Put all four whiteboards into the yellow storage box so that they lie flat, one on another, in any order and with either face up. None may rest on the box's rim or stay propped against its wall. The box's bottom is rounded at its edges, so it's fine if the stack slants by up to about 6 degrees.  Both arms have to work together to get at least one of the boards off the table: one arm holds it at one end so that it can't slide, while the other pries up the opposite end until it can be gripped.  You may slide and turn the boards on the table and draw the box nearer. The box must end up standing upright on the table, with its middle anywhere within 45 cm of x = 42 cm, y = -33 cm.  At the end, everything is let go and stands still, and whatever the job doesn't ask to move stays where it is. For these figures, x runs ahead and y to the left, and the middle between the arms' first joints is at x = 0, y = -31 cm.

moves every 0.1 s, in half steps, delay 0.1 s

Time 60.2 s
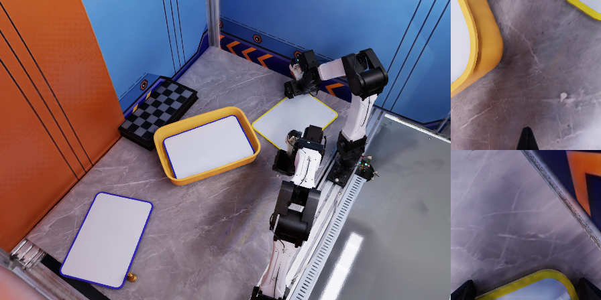C556 R569795527482587545594502534084 L538777422458583536587548490000

R544532408475508484500 L490518567508498505500
R540532411477504484500 L488524571506498505500
R535532419479502486500 L485526573505498507500
R533532427479500486500 L490522563506498505500
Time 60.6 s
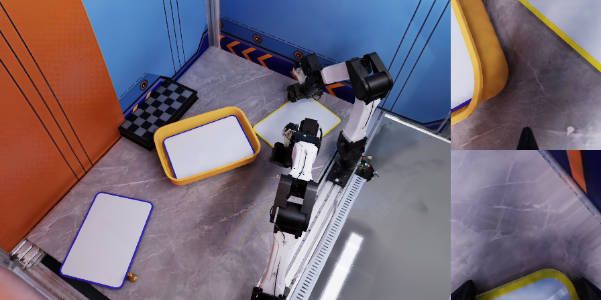C556 R571795521484588544595502531084 L537779433457582538587549493000

R522508452487500489500 L487528561503498506500
R512482479493500491500 L484530563503498506500
R509476485495500492500 L489524561505498507500
R502450498497500494500 L485528557503496506500
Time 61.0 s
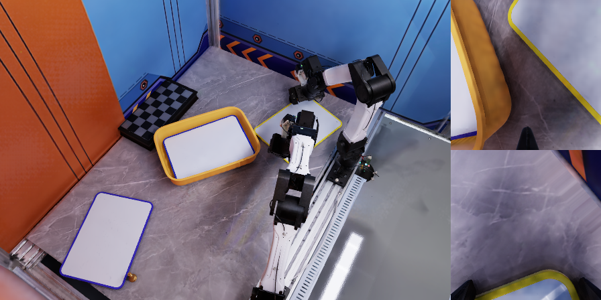C556 R573795518485590542595502531084 L535781444456580541586550496000

R497424510 L483530555501496506500
R494410518 L485530557503496506500
R501430506500492498500 L487528535499498506500
R513462485492484497500 L489528509495498506500
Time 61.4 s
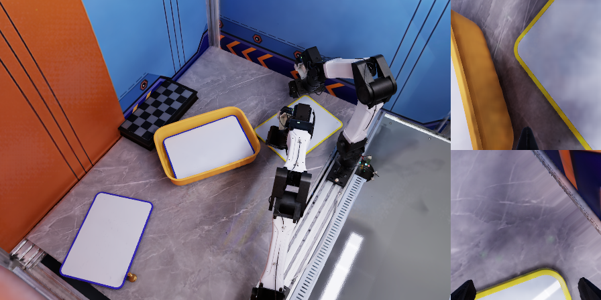C556 R572787520486590541595501531084 L534782454454578544586551499000

R529490462482474500505 L494522499495500506500
R538492457478466504505 L498518500
R523486468486470505500 L498518502
R513480467487468507500 L498518502
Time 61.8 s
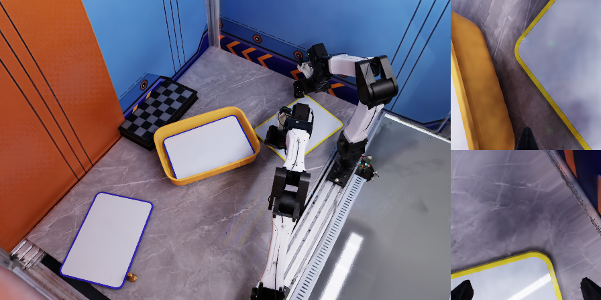C556 R577787517483594530592504539088 L533783454453578543585552499000

R509478469489468507500 L498518502
R511478471489468507500 L500516502
R512480475491474507500 L502510502
R506482476491476507500 L502504502
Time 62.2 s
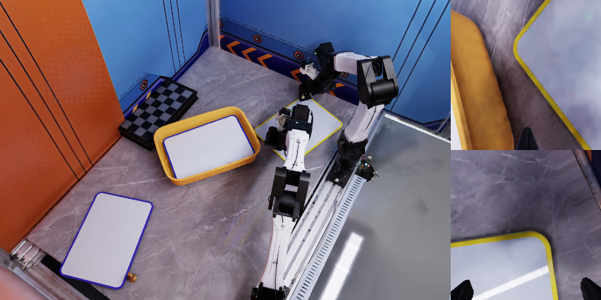C556 R580787513478595521586509550088 L533785454452577541585553498000

R504486476491476507500
R506488478490478505500
R506490478490478505500
R506492476488478505500
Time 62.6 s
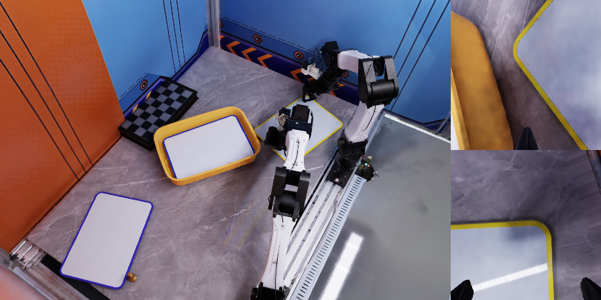C556 R582786511474595516581513557088 L533785454452577542585553499000

R502494478490482505500
R499492484492488503500
R495492488496492504500
R495490492498496504500
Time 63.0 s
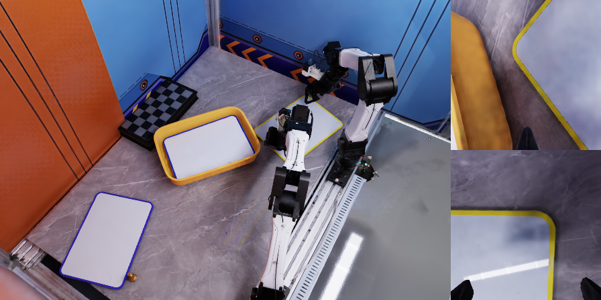C556 R583786510472596510577516562088 L533786454452577542585553499000

R495490493
R495492493
R497492494
R498492498
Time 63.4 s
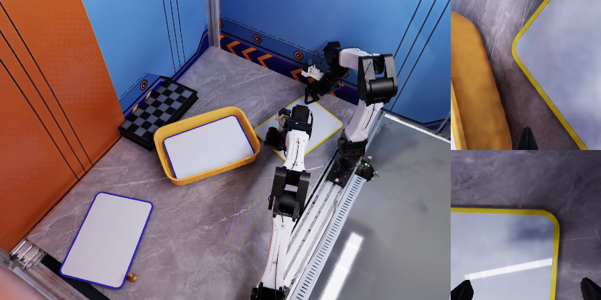C556 R583786509471595509576517563088 L533786454452577542585553499000

R498494498
R500494502
R500496502
R500496502
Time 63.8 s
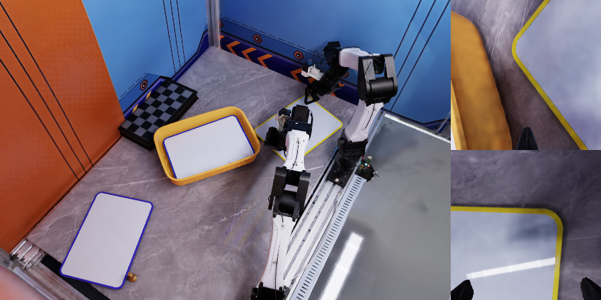C556 R583785508471595508575518563088 L533786454452577542585553499000

R500496502
R500496502
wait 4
R498516496500502500500 L497510506
R497532490500504500500 L495524510
R497544490 L497534510
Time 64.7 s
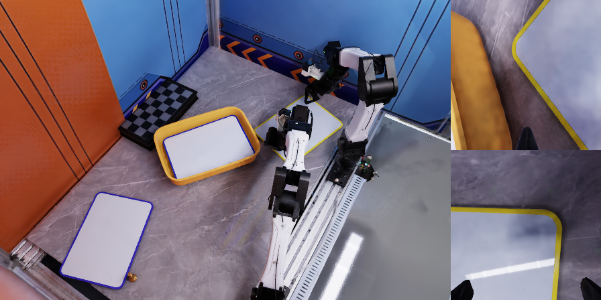C556 R582785508471595509575518563088 L533786454452577542585553499000

R499550488 L499542510
R499544492498504498500 L499552506
R499544494 L499554506
R499544490494502497500 L498554504
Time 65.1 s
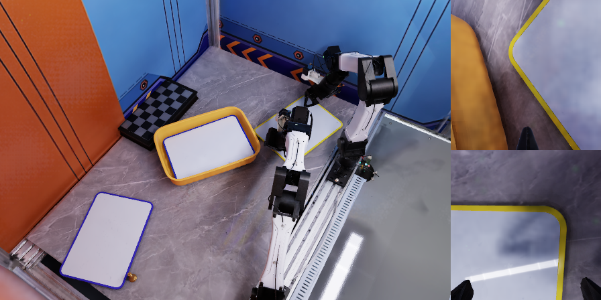C556 R583789507470595510576517562088 L533788455452577543585553499000

R501546488492502495500 L500552504
R501542486490502495500 L498548502496500500500
R502540482490502495500 L500544502
R502534480490502495500 L500544500494500499500
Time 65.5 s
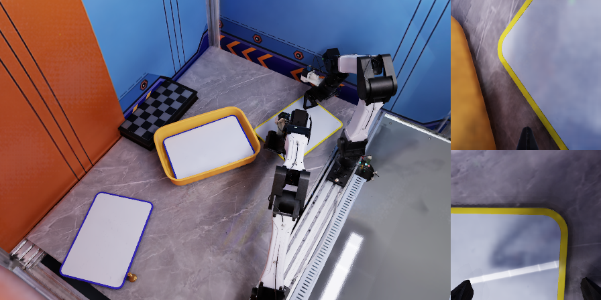C556 R582792508470595510577517562088 L533792455452577542585553499000

R500530476488500497500 L500542498494500499500
R496526474488500497500 L502544496492500499500
R491524469488500499500 L504542496492502497500
R487522467488498499500 L511564485484504495500
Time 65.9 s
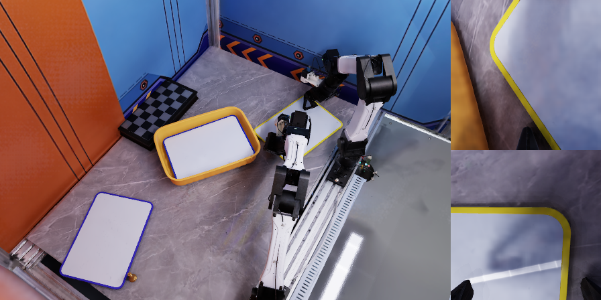C556 R582793507470595510577518562088 L533794455452577542584554498000

R485522465488500501500 L517588471477506492500
R487518469490500501500 L519600466473506492500
R485516465490500501500 L521596470475506490500
R483514464490500501500 L523592472477506490500
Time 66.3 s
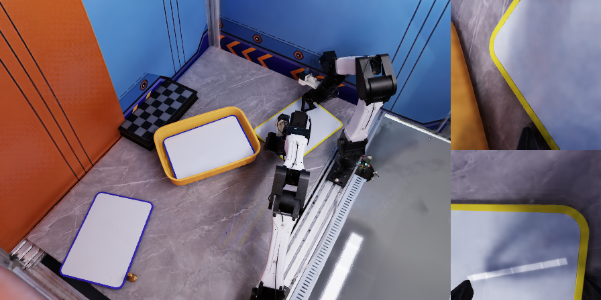C556 R580794505470595507576519562088 L533794455452577541584554498000

R481514460488500503500 L523592472477506490500
R483516460488500503500 L521592472477506490500
R491520465488502499500 L521592472477506490500
R497524468488502497500 L521592472477506490500
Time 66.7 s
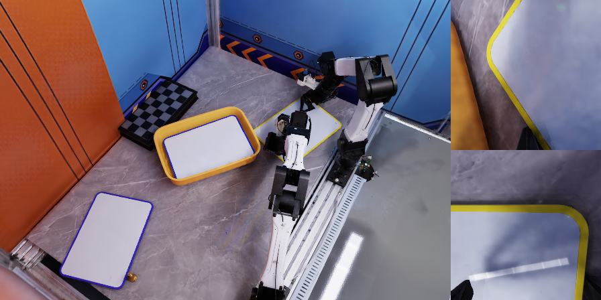C556 R579794504470595508576519562089 L533794455452577541584554498000

R501528470486502497500 L521592472477506490500
R507530470486502495500 L521592472477506490500
R499524468486500499500 L521592472477506490500
R493522463484498501500 L521592472477506490500
R489518461484498503500 L521592472477506490500
R486516457482498504500 L521592472477506490500
R482514454481496508500 L521592472477506490500
R478512450479496510500 L521592472477506490500
R476512452481496510500 L521592472477506490500
R476512452481496510500 L521592472477506490500
R476512452481496510500 L521592472477506490500
R476510452481496510500 L521592472477506490500
R476512452481496510500 L521592472477506490500
R478512454481496510500 L522592474477506488500
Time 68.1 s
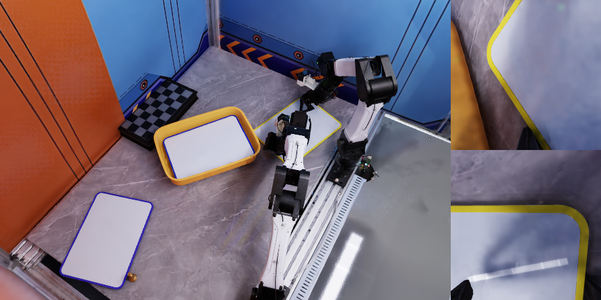C556 R579794504471595508576518562089 L533794455452577541584554498000

R480512454481496510500 L524592474477508488500
R480512454481498510500 L524592474477508488500
R480512454481498510500 L524592474477508488500
R482510456481498510500 L524592474477508488500
R482510454479496510500 L524592474477508488500
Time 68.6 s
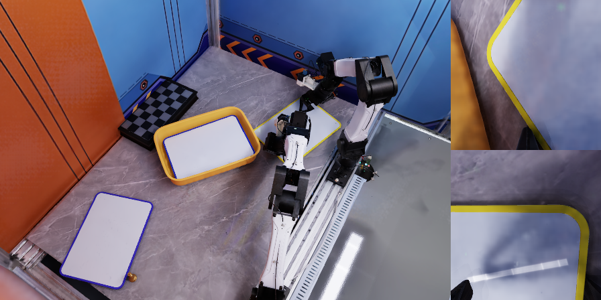C556 R578794504470595509576518562089 L532794455451577541584554498000

R482510454479496510500 L524592474477508488500
R476500458483496511500 L531602471475508486500
R469488459485496511500 L537614467471510483500
R470474457483496515500 L535614467471510483500
R474462456480496516500 L539614469474510482500
R474446454474496522500 L543614472474512482500
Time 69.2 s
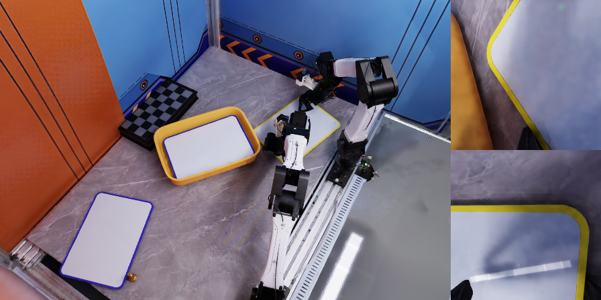C556 R577792504470595509576518563090 L531794454450577540583555499000

R470436453469496527500 L543614472474512482500
R470424453470498540500 L543614472474512482500
R470418451472500548500 L543614472474512480500
R472414451473502552500 L545614472474512480500
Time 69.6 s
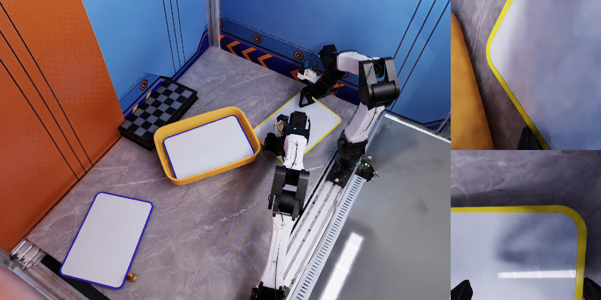C556 R577784504463593506575526561090 L531794454450577540583555499000

R470412453473502552500 L545614472474512480500
R473418459475502550491 L544614474474512480500
R477424464476502548491 L544614474474512480500
R483436468478504542484 L544614474474512480500
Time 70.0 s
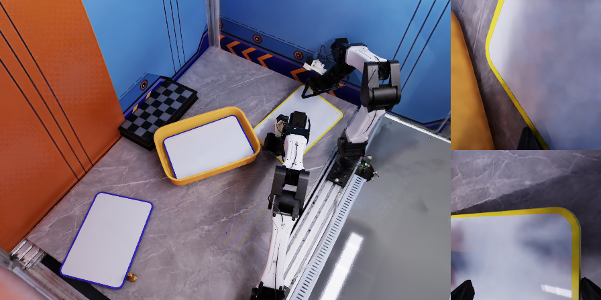C556 R576773503446584505570542557084 L531794454449577540583556499000

R484446473479504538489 L544614474474512480500
R488458479483504533485 L546614474474512480500
R495466492490506527490 L546614474474512480500
R498472502494508522485 L544614474474512480500
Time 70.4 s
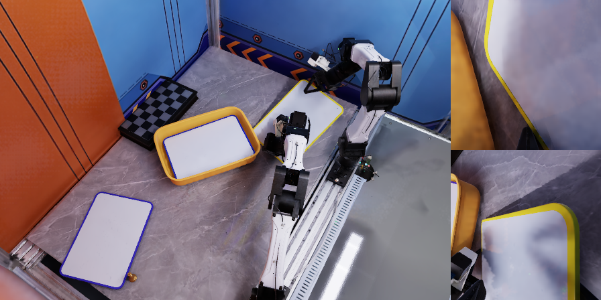C556 R574766499432573500563559551065 L531794454449577540583556498000

R501476510498508520490 L544614474474512480500
R499480512500510518485 L544614474474512480500
R497484512500512520490 L546614474474512480500
R488482505498516524483 L542608476476510480500
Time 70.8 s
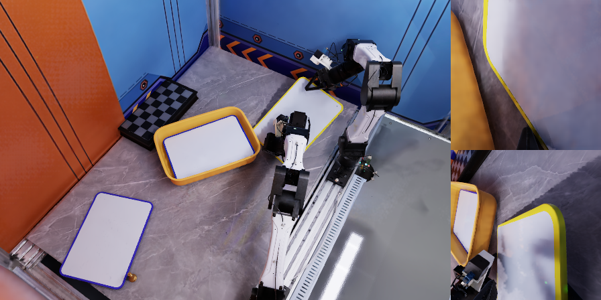C556 R572762499425566500558567547046 L531794454449577540583556498000

R482478500495520530488 L540602477478510482500
R477466490495520532476 L537596473477510484500
R475458486495520534483 L533590469475508486500
R482468494498514524491 L533590467475508486500
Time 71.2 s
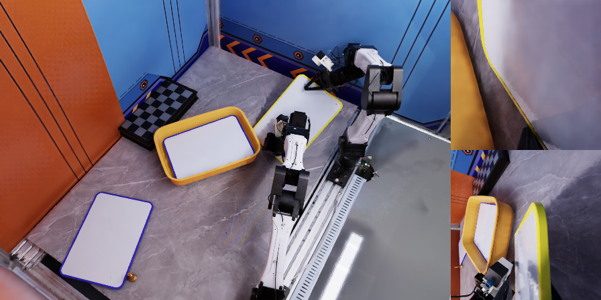C556 R569759497416554505552576539020 L531794454449576540583556498000

R492490497495508514492 L532578475479508486500
R502514502494504503492 L530566481483508486500
R506518503494502501495 L530562483485508489500
R504518500492500501492 L527556486487508489500
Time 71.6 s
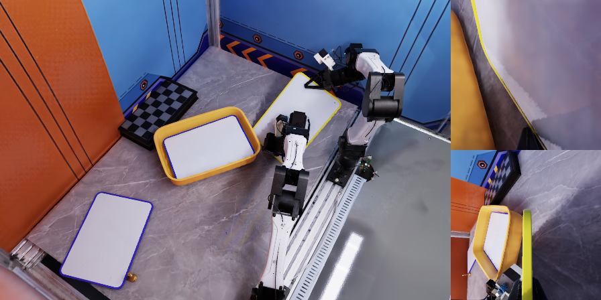C556 R568755496413549509548579539007 L531794454449577539583555499000

R504516498492500501493 L527550488489508489500
R504516498494500499494 L525544490491506491500
R504514498494500499494 L525540492491506491500
R504514498494500499494 L522534496493506491500
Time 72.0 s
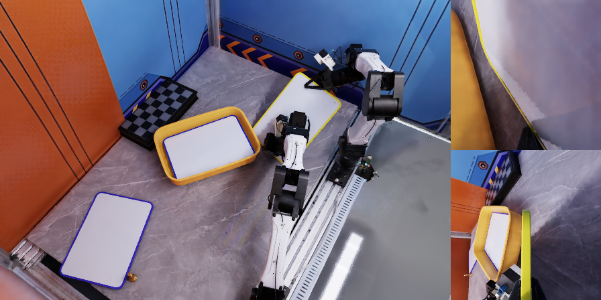C556 R568756497413548509547579538006 L531794454449576540583556499000

R504512496 L522528498495506492500
R502510496 L522528498495506492500
R503508494 L522528498495506492500
R500508496 L522528498495506492500
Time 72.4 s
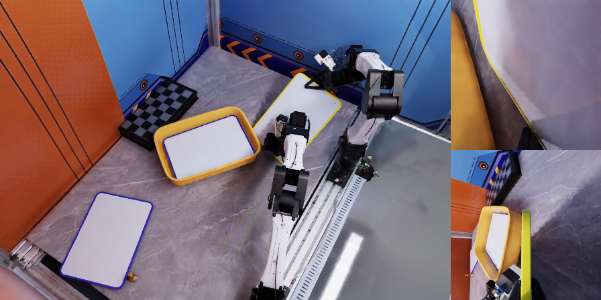C556 R568756497412547508547580537006 L531794454449576540583556499000

R500508496 L522528498495506492500
R500508496 L522526498495506492500
R500508496 L520526498495506492500
R500508496 L520526498495506492500
R500508496 L520526498495504492500
R500508496 L520526498497504492500
R506488499 L510496499499504494500
R510470503 L502466498502502496500
R523438514 L497428494
R536404525 L491392489
R528402523 L485392491
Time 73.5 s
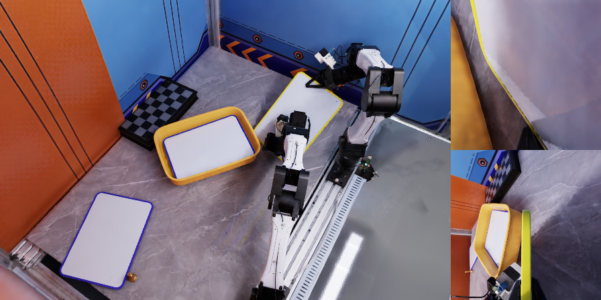C556 R570753498413549506548579538006 L532794453452579539585553497000

R515414507 L480400496506498503500
R501426490 L476418498507496507500
R499422492 L474428500509494507500
R492410495493504505494 L473408492507492507500
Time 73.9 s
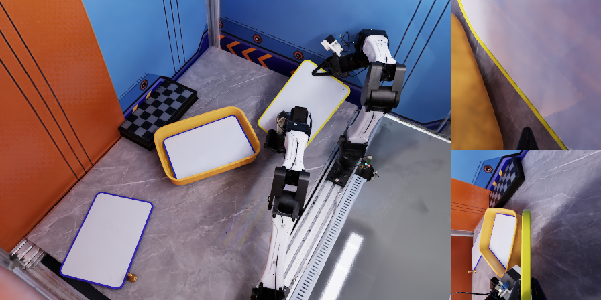C556 R573743501414550508549578540006 L533789453456581539586550494000

R482400498491506507494 L469386483507490509500
R447394503487510511494 L468368449505488508500
R418392515487512513494 L463362416505486508500
R406410520489514515494 L457380398505484508500
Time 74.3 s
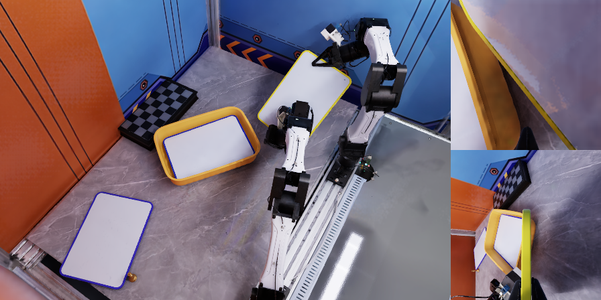C556 R570732501414551506549578539006 L532778449455580539586550496000

R409420530495518516494 L459402400507484509500
R418430541503520516494 L462424410507484509500
R442442543507520513494 L467448439507486509500
R442454543507520511494 L469452441509488509500
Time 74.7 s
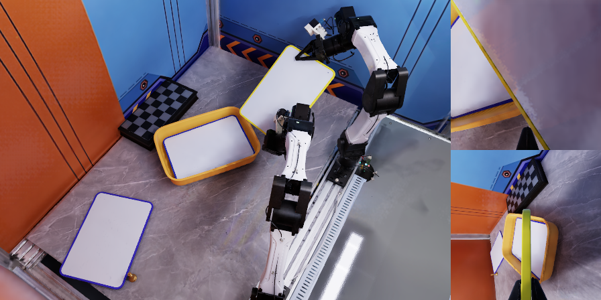C556 R556726501413549503547582531006 L529766435454581536587550498000

R436456543509520511494 L468454433507488509500
R420456539511518511494 L465452417507488509500
R439450537515516513494 L471450439509490509500
R438448541517518514494 L469454437511490509500
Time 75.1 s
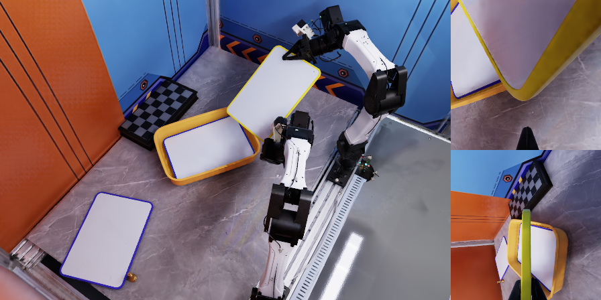C556 R544728502413549503548584525006 L526763423453581534586550501000

R436452544519520514494 L464458433511488509500
R420458543519520514494 L457462416509488509500
R434456542521518514494 L463456441511488509500
R434460544521520516494 L461456442513488509500
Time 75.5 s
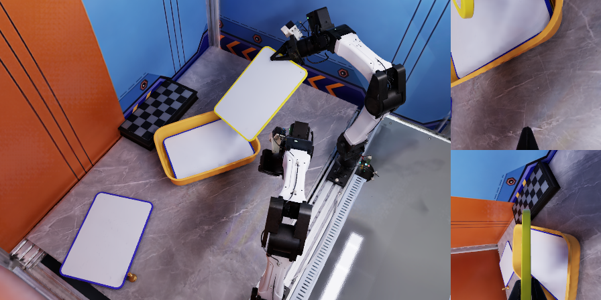C556 R534728502412548504548585522006 L524761411452582533587550501000

R430466542520522518494 L456466436511486511500
R417468533518522520494 L447476417509484511500
R433460534520520520494 L455470438511486511500
R439458531520522522494 L451474441511484511500
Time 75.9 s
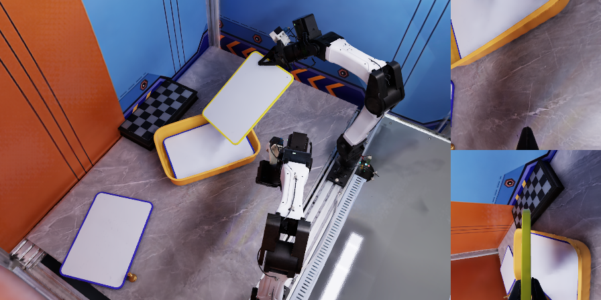C556 R524733500413549505549585518006 L521759400452582532587550503000

R440458523522524524494 L441484439511482511500
R431464508522524526494 L432496424507480511500
R443450511522522526494 L443488445509482511500
R453442508523524530494 L447502461511482511500
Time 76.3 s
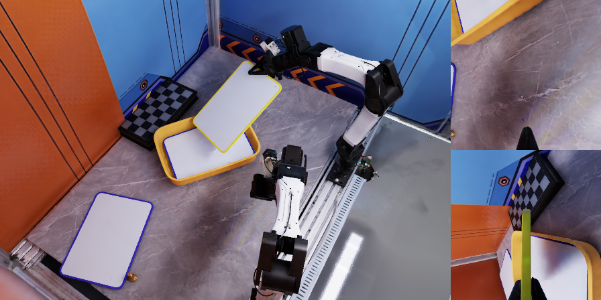C556 R516741496414550507551585515006 L516760389450582530586550507000

R460438502525528534494 L449526469511480511500
R459448484523528536494 L441552463509476513500
R466426493525522536494 L452528480511480511500
R470412497525524540494 L466496499515484511500
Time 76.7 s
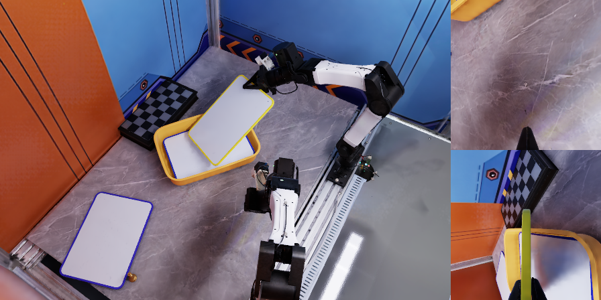C556 R512750487415553509553584511006 L511769381448582525586551511000

R472406496526528544494 L475472514519488512500
R475418484524528544494 L477472510517490512500
R475416486523522540494 L477472506513492511500
R472424494519522538494 L478474504511492511500
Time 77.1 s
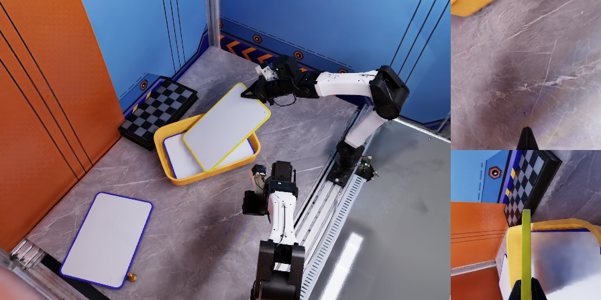C556 R510752480413548515549587510006 L510770382448581526585550514000

R474428504519524536494 L480478502509492511500
R473430506519524534494 L484486501505494508500
R477430510519524532494 L490492501504496504500
R480430516517522532494 L494496499
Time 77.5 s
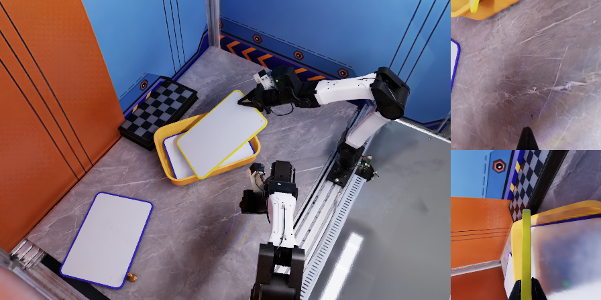C556 R507753474412544517546589508006 L508767382444578528583553519000

R482432520517522530494
R484432521515522529494
R482432520518520528494
R482434520516520527494
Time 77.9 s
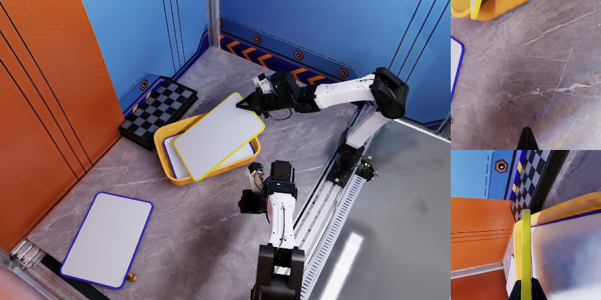C556 R506754471412542520544589507006 L507766382443577528582554520000

R482436520516520527494
R484436525516518527494
R485436529514518525494
R487436531514516525494
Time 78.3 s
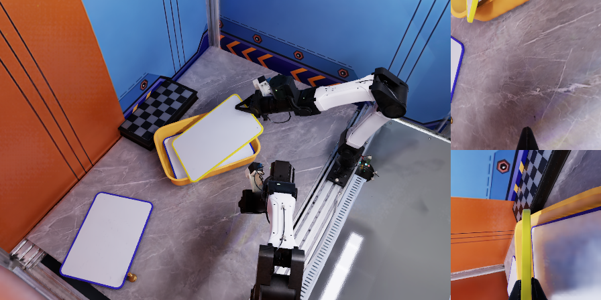C556 R505754469411541522543590507006 L507766382443577528582554520000

R487434533514516525494
R487434531514516525494
R487434531514516525494
R487434531514514525494
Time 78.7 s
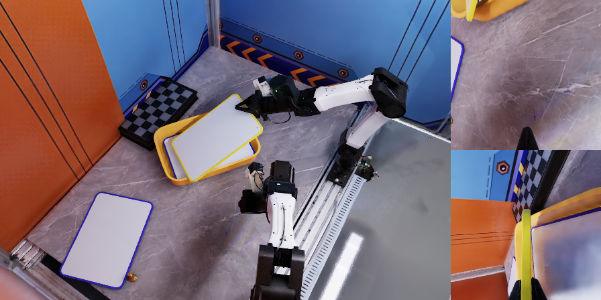C556 R505754470412541523543590506006 L507766382443577528582554520000

R488436525512512523494
R486440517510506523494
R487442511508504523494
R486448505506500521494
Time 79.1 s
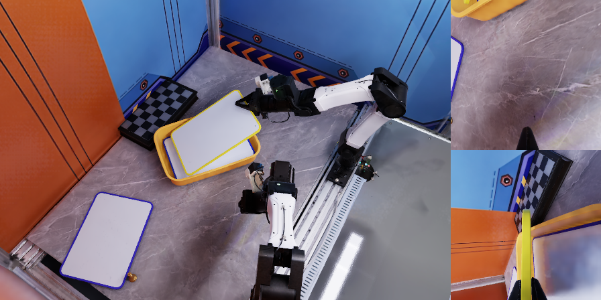C556 R505752473412538530542591508006 L507767382443577528582554520000

R488456501505498516494
R492466499501498512494
R494476497501498508494
R496482498
